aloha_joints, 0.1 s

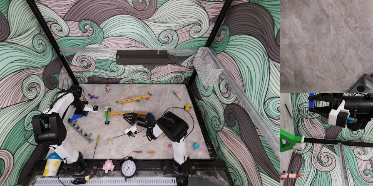R joints 39 114 33 85 -33 -95, 284 44 158, 31 95 7, -15 -2 99, 46. L joints 7 100 81 -68 6 100, 329 327 127, 6 -9 -99, -100 6 -7, 34. Camera -134 -53 896, 65 -1 -76, 0 -100 1
[0.131, 1.745, 1.415, -1.190, 0.097, 1.750, 0.36, 0.685, 1.988, 0.581, 1.480, -0.571, -1.658, 0.49]

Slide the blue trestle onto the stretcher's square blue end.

[0.081, 1.598, 1.304, -1.201, 0.063, 1.868, 0.00, 0.655, 2.046, 0.671, 1.461, -0.753, -1.681, 0.44]
